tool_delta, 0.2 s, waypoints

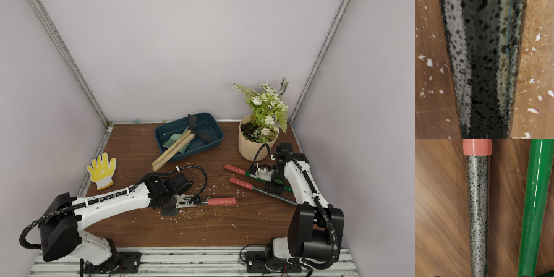R 264 782 392, -2 99 14, 43 -12 90, 50. L -150 800 322, 4 97 25, 3 25 -97, 21. Camera 883, -1 76 65, 100 1 0

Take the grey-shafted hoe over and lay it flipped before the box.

R491502535499491501501 L482511511497483502479
